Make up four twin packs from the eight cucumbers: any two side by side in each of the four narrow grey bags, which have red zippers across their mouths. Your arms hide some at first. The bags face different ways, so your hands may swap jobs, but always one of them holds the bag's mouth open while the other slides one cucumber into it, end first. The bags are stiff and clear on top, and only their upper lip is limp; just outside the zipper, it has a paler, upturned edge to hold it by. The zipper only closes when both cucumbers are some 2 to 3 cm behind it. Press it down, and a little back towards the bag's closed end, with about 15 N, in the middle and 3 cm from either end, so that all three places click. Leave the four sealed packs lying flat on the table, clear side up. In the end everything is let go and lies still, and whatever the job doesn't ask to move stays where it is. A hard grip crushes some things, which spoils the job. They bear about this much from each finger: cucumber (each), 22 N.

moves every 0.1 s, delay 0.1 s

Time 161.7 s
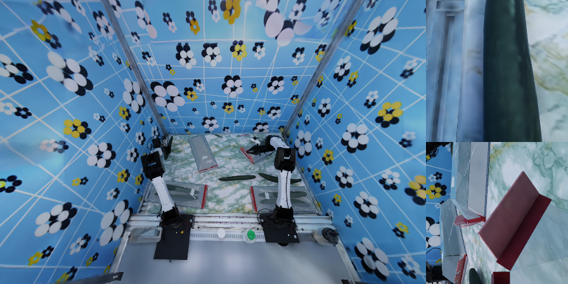C550 R560709399406534503534592520001 L388726423500573569600499501044

L504506503500502499495
L503506502500501499495
L502505502500501500495
L501502502500501500495
L501501501500501500495
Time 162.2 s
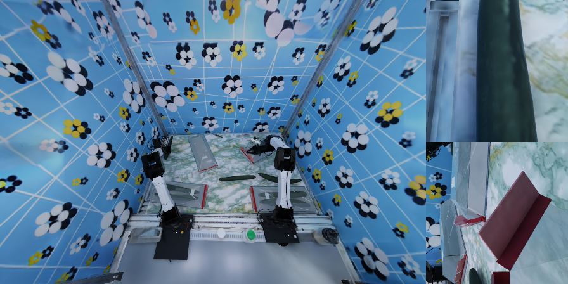C550 R560709399406534503534592520001 L389727424501572569600498500035

L500501500500500500495
L500501500500500500495
L499501500499500500495
L500501500499500500495
L500501500499500500495
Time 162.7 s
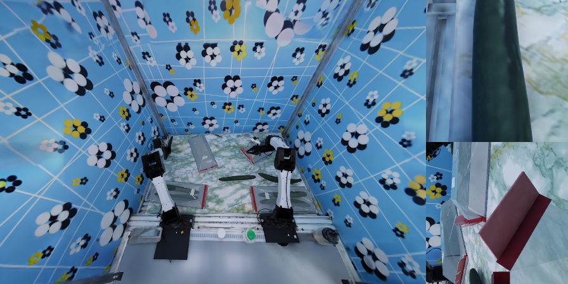C550 R560709399406534503534592520001 L389727424502572569600498499031

L502491494497500499507
L503481490494500498500
L503465489494500498500
L503449489495500498500
L501435495501500500500
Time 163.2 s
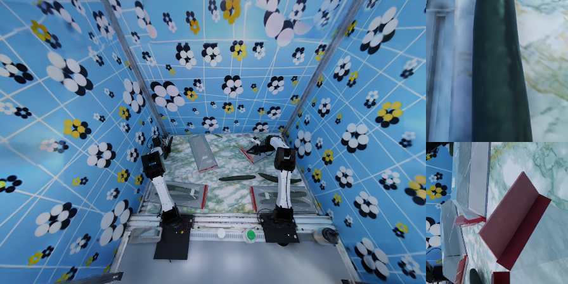C550 R560709399406534503534592520001 L390725423504576565600496499031

L499422502506500502500
L497429506509500503500
L497442505509500503500
L499458501507500502500
L499467499505500502500
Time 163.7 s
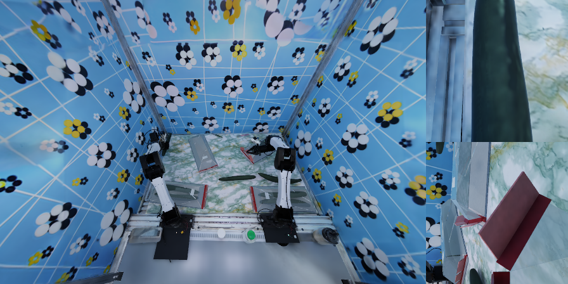C550 R560709399406534503534592520001 L389714424503576565600496499031

L499468500505500502500
L499467501506500502500
L498468502506500502500
L498472502506500502500
L499483502504500501500
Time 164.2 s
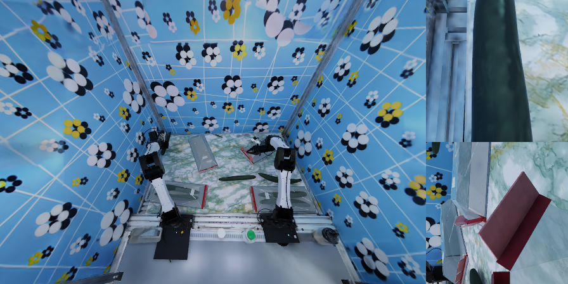C550 R560709399406534503534592520001 L390707424502574568600498499031

L500496502
L500505501
L500506501
L500506501
L500506501
L500506501
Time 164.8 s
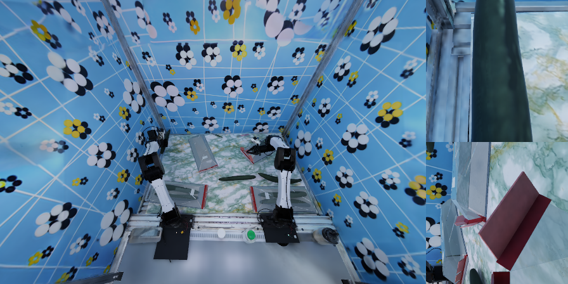C550 R560709399406534503534592520001 L390704424502572569600499499031

L500506500
L500507500
L500507499
L500507499
L500507499
L500507499
L501507499
L500506499
L500504499
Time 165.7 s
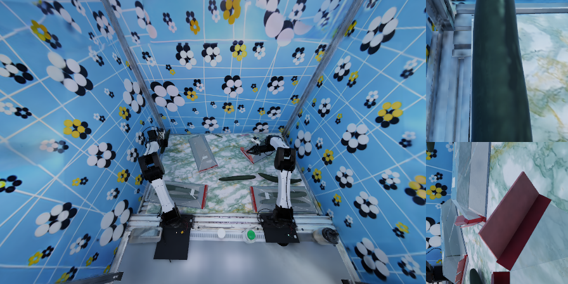C550 R560709399406534503534592520001 L389705424502572569600499499031

L500503499
hold
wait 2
L518499494501505501500
L536497488502511502500
L559494476502517502500
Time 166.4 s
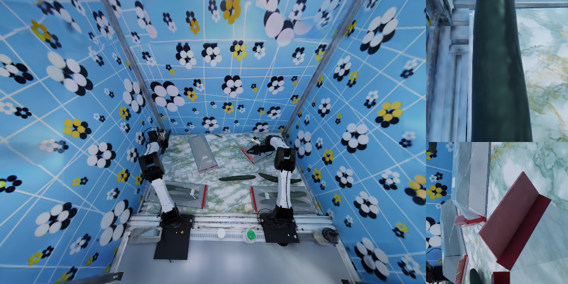C550 R560709399406534503534592520001 L395713420506576565600496495031

L577476473505522502500
L584460474509524503500
L583456475511524503500
L580465472510523502500
L578475468507522502500
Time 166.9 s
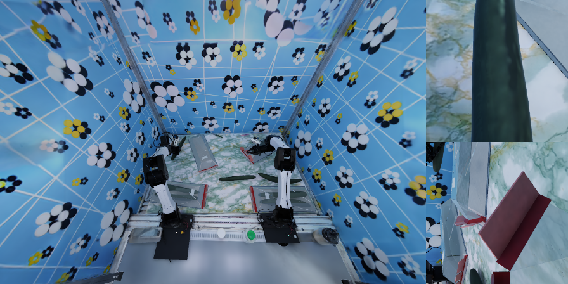C550 R560709399406534503534592520001 L425710408524575561595496469031

L578482467505521501500
L579483467505521501500
L579482467506521501500
L579481467506521500500
L578482467506521500500
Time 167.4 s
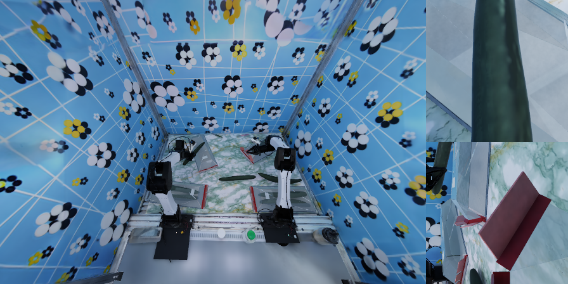C550 R560709399406534503534592520001 L462710391542576550580495440031

L577484467506520500500
L577486466505520500500
L576487466505519500500
L576486468505519499500
L576486469505518499500
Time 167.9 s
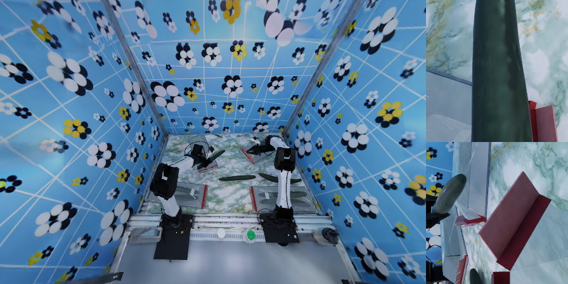C550 R560709399406534503534592520001 L496710375556575535556496418031

L571490477506516498500
L568494486507513497500
L549510500506507497500
L532522510506502497500
L522524517504498499500
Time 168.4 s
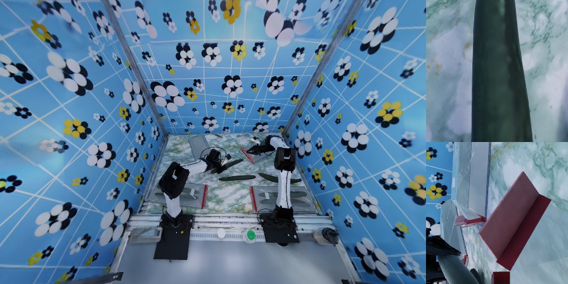C550 R560709399406534503534592520001 L518718367562574525540496409031

L520521520502497500500
L526509522502497500500
L535497525503497499500
L541489526504498498500
L542490525503498498500
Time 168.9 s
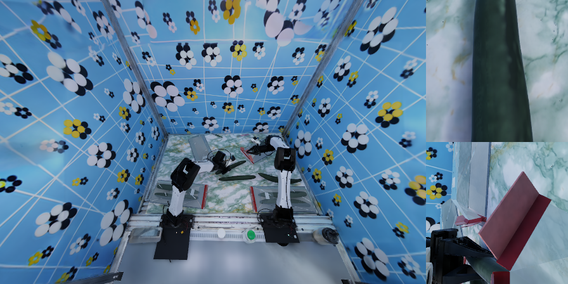C550 R560709399406534503534592520001 L529725375562574526542496409031

L540494524502498499500
L538497523502498499500
L538500522
L538501521501498499500
L538500521502498498500
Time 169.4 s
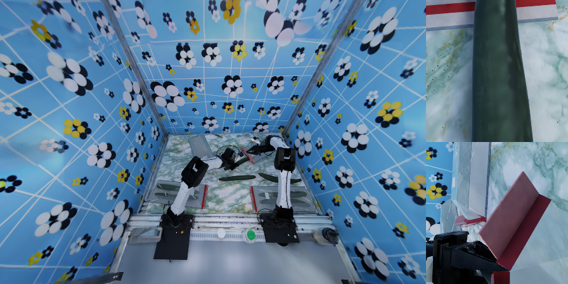C550 R560709399406534503534592520001 L543726383564572527541497409031

L536499520502498498500
L523500513
L511503506
L502503501500498502514
L500503501499498502514
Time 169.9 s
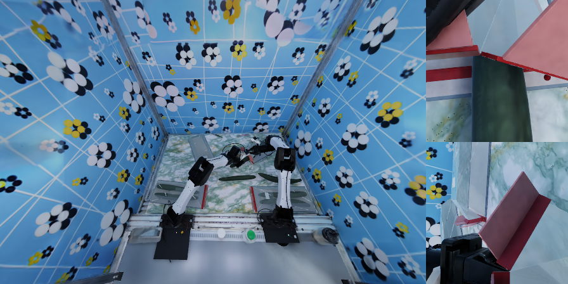C550 R560709399406534503534592520001 L552727388567569529541498409040

L500503501500498502510
L500503501
L500502501
L500502501
L490496495499499503500
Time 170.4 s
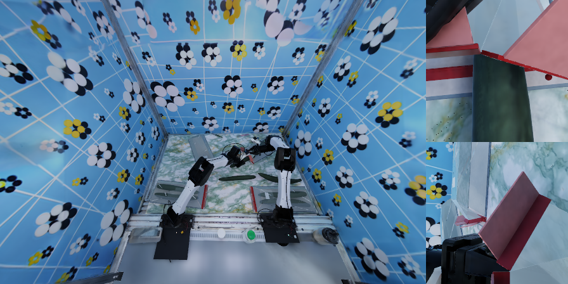C550 R560709399406534503534592520001 L552727388566569529542498409045

L480489490498499504500
L465474483499498502515
L451460477500497501515
L442458475502496499508
L438460481505496497500
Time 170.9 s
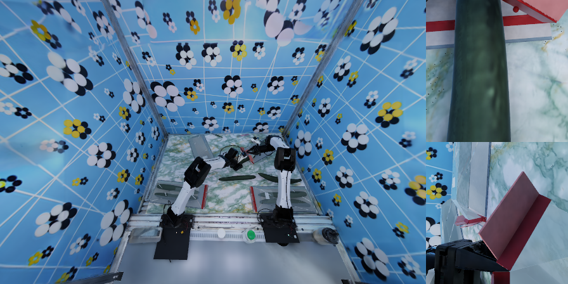C550 R560709399406534503534592520001 L538722377562573528544496410060

L436471482505496497500
L437480480505497497500
L448486481504498498500
L458487483504499498500
L479484492504500497500
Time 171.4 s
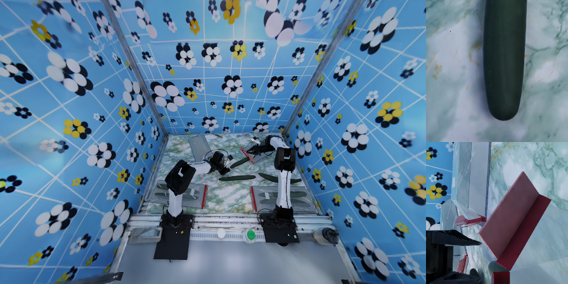C550 R560709399406534503534592520001 L515721368558575531551497414060

L491483497504501496500
L499484501504502496500
L499485500504502496500
L498486500504502497500
L498486499503502497500
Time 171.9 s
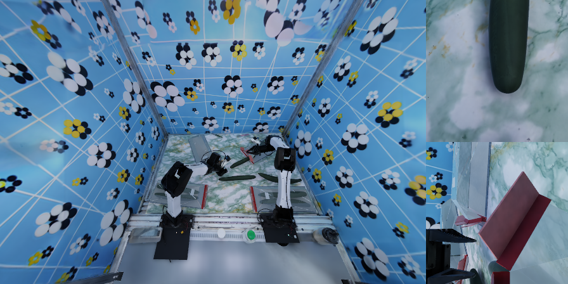C550 R560709399406534503534592520001 L514720368559574532551497414060

L498488500503501497500
L500491500502501498500
L500497500
hold
L499502499
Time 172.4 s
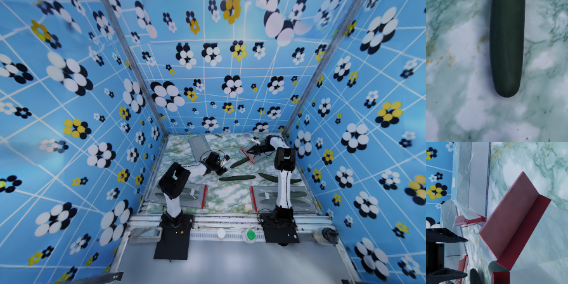C550 R560709399406534503534592520001 L514717368561571534549498413060

hold
L499502500
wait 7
L513507507500499500500
L526513514500498500500
L536519519
L541521521502498499500
L532521515502499499500
L524522513501499499500
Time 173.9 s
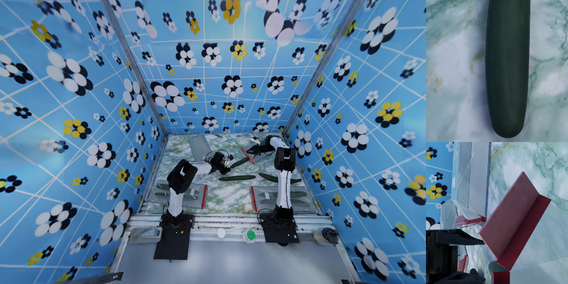C550 R560709399406534503534592520001 L523725373561573532549498413060

L514514510501499499495
L510507508502498499495
L507504505501498500495
L507504504501499500495
L506504503501499500495
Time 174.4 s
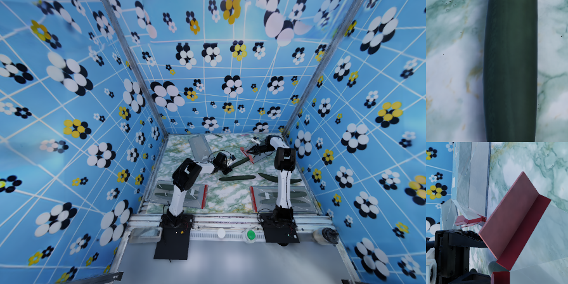C550 R560709399406534503534592520001 L525727374561572533549498413052

L507504503501499500495
L506503502500499500495
L503503501500499500495
L500503500499499500495
L499503500499500501495
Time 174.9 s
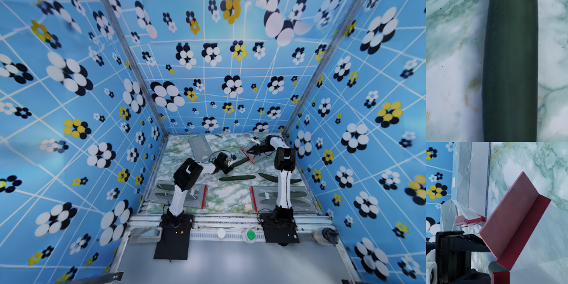C550 R560709399406534503534592520001 L527727375561571534550499413044

L498503499499500501495
L498503499499500501495
L498503499499500501495
L498503499499500501495
L498503498499500501495
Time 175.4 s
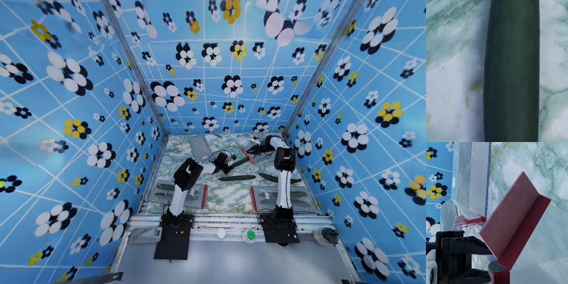C550 R560709399406534503534592520001 L527727376561571535550499413035

L498503498499500501495
L498503498499500501495
L498503498499500501495
L498503498499500501495
L498503498499500501495
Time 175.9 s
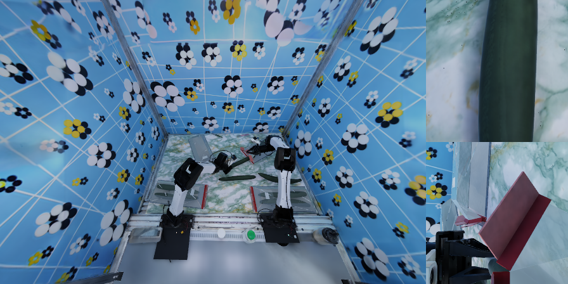C550 R560709399406534503534592520001 L527727376561571535550499413027

L498503498499500501495
L498503498499500501495
L498503498499500501495
L498503498499500501495
L498503498499500501495
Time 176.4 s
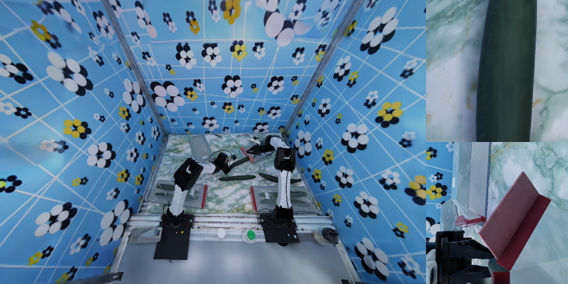C550 R560709399406534503534592520001 L527727376561571535550499414024

L511491506502500495507
L523480514506500490500
L536472522510500483500
L547465528515500476500
L552465528517501473500
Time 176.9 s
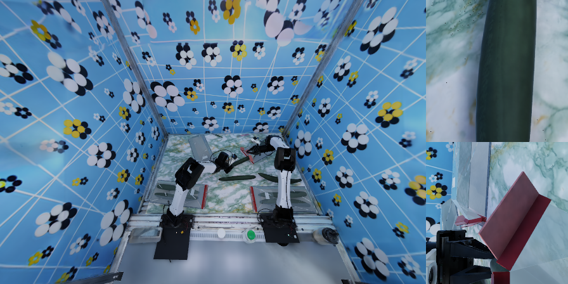C550 R560709399406534503534592520001 L532727379565566538551499414024

L553463527517501472500
L554464527516502472500
L554465527516502473500
L553467527515502475500
L552470524514502476500
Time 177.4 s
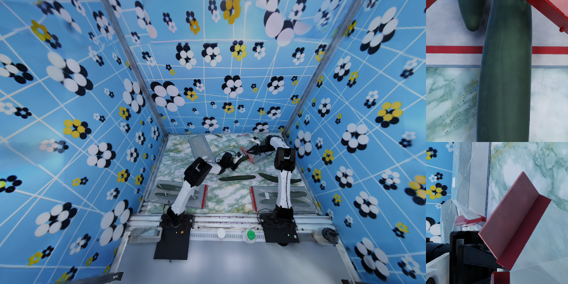C550 R560709399406534503534592520001 L550727390578543546551498414024

L547474521511502480500
L542477518509501484500
L538479516508501487500
L537481516507501488500
L535484516506501489500
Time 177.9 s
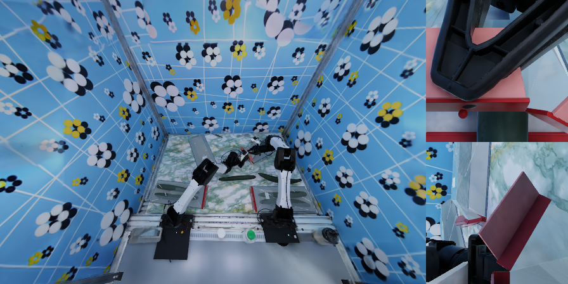C550 R560709399406534503534592520001 L563726396583530547550498413024

L532486515506500490500
L531487514506500490500
L530487513506501489500
L522488508505501491500
L513491502503501494500
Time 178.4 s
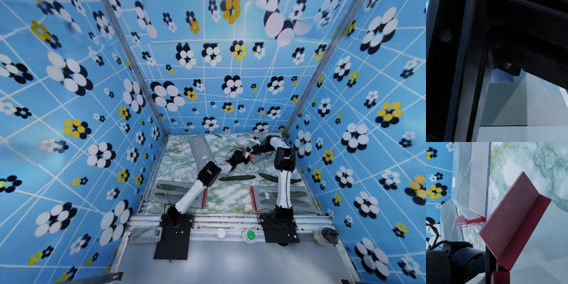C550 R561709399406534504534592520001 L574724403586518548549499413024

R500501498 L507493498502500496500
R499501498 L505493498502500497500
R499501498 L505493498502500497500
R499501498 L505493498502500497500
R499501498 L505493498502500497500
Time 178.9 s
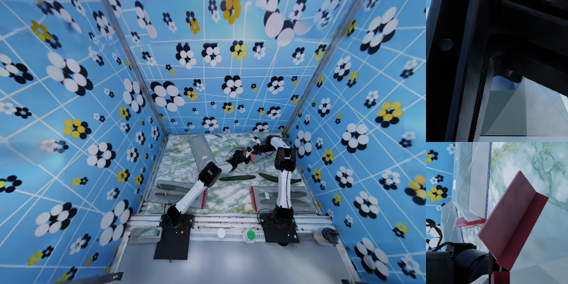C550 R561709399406534504534592520001 L575724403586518549550499413023

R499501498 L505493498502501497500
R499501499 L503494498502501497500
L502494499
L501494499
L501495499
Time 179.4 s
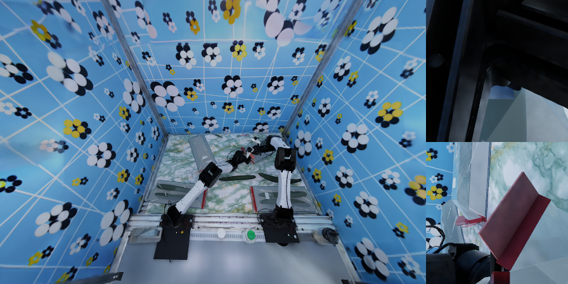C550 R561709399406534503534592519001 L575723403586516549550499413023

L501495499
L501495499
L501495499
L501496499
L501496499
L501496499
L501496499
L501496499
L501496500
L500497500
L500496500
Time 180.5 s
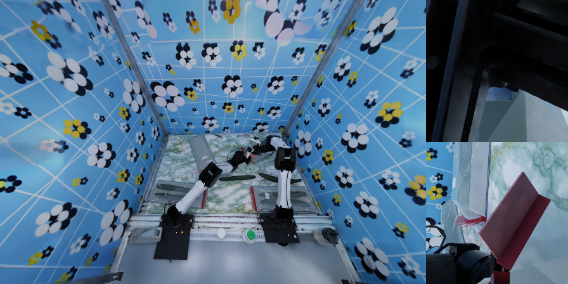C550 R561709399406534503534592519001 L576723403586515548549499413023

L500497501
L499497502
L498497503
L498497503
L498497503500499500514
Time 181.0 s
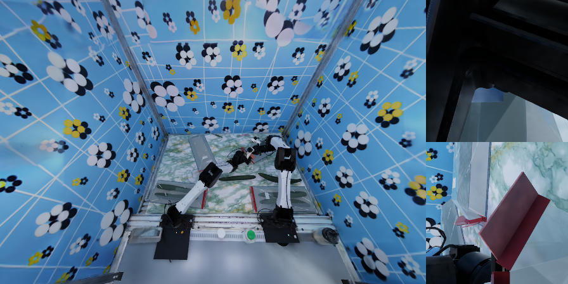C550 R561708399406534503534592519001 L576723402587515548548499412026

L498498503500499500507
L498498503
L498498503
L498499503
L498499503
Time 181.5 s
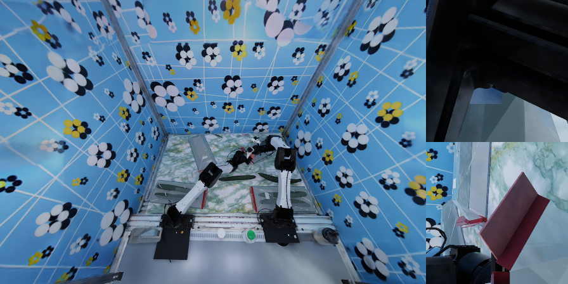C550 R561708399406534503534592519001 L576723402587515548548498412031

L498499503
L487499495499499503500
L475499487499500505500
L462503478496500510500
L455508476493501514500
R502509506506501489500 L444508472490501519500
R505516513513502478500 L436508467487501523500
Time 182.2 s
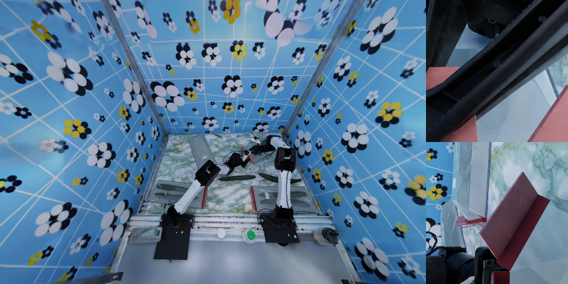C550 R560709399406535504535591520001 L562726393584528546549498413031

R505513511516503471500 L436493464485501525500
R505510510518503468500 L441479464484502525500
R506505510517504469500 L444468464485504525500
R506501509517504470500 L442466462485506525500
R506500509517504471500 L427477459483508528500
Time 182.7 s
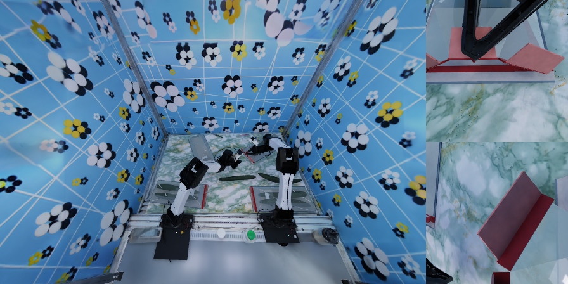C550 R560714399425564513564567537001 L539709382573555540549499413031

R507501508516505471500 L414489456481510531500
R508502508517505471500 L404498454479510533500
R508502508517506470500 L401499453478511533500
R509502508517506470500 L403495452478511532500
R509502508517506471500 L406486453480512530500
